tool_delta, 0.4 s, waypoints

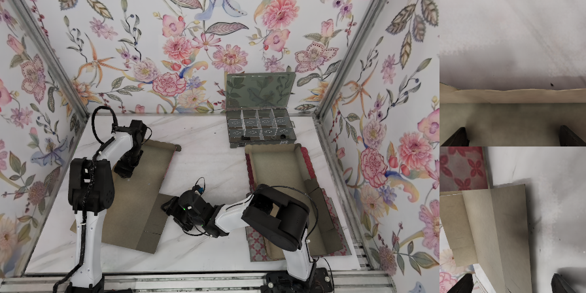R -160 860 356, -74 59 32, 54 80 -25, 69. L -364 884 559, -38 92 7, 20 0 98, 80. Camera 900, 2 79 61, 100 -2 0

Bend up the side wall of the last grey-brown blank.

R498499509499499499501 L497499507500498500501
